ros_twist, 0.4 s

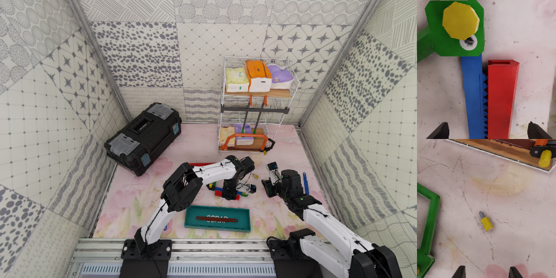R 273 -230 98, 71 22 -67, 32 -95 2, 39. L 245 -51 35, 1 0 -100, -98 19 -1, 72. Camera -119 62 894, 63 -1 -78, 0 -100 1

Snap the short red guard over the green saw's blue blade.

right_twist: {linear: {x: 0.000, y: 0.000, z: 0.000}, angular: {x: 0.00, y: 0.00, z: 0.00}}
right_gripper: {position: 0.040}
left_twist: {linear: {x: 0.001, y: 0.000, z: -0.027}, angular: {x: 0.00, y: 0.00, z: 0.00}}
left_gripper: {position: 0.072}
